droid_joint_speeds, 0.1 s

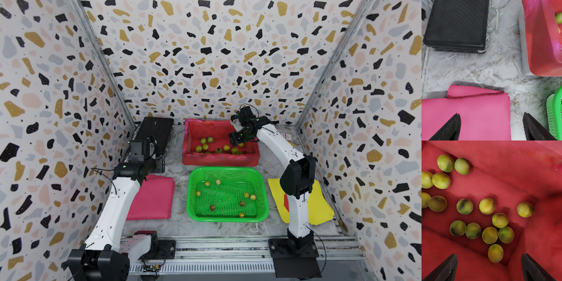R joints 24 122 118 -58 -1 2, 474 -92 183, 41 19 -89, 42 -91 0, 69. L joints -2 65 62 -48 -1 -1, 305 299 225, 63 0 -78, 0 -100 0, 69. Camera -121 69 891, 64 -2 -77, -1 -100 2

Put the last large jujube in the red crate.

[-0.12, -0.68, -0.80, 0.21, 0.04, 0.10, 0.26, 0.00, 0.00, 0.00, 0.00, 0.00, 0.00, 0.26]
